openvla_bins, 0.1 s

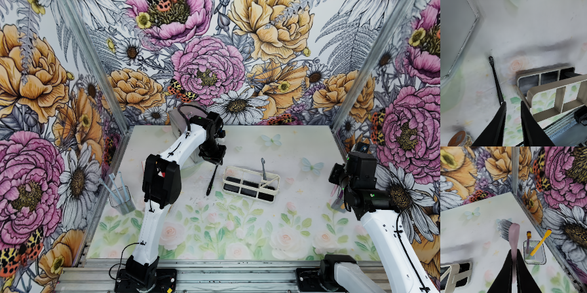R 428 81 763, 36 -21 91, 91 32 -28, 7. L -8 68 952, 29 59 75, 90 11 -43, 23. Camera 883, 0 -65 -76

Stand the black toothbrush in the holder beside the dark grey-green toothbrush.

128 128 128 128 128 128 0 127 128 131 127 125 128 58
